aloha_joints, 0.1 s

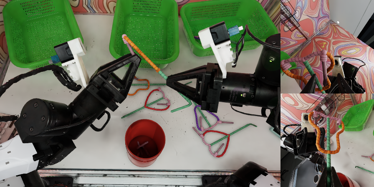R joints 31 53 58 -26 -42 23, 188 -67 342, 27 93 -25, 73 -36 -58, 7. L joints -55 63 31 58 -3 -51, 213 18 379, 57 -69 44, -68 -11 72, 34. Camera -16 15 690, 45 -3 -89, -1 -100 3
[-0.959, 1.097, 0.547, 1.004, -0.060, -0.893, 0.37, 0.536, 0.918, 1.021, -0.460, -0.730, 0.402, 0.07]

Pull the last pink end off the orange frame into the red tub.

[-0.959, 1.097, 0.547, 1.004, -0.060, -0.893, 0.02, 0.536, 0.918, 1.021, -0.460, -0.730, 0.402, 0.05]
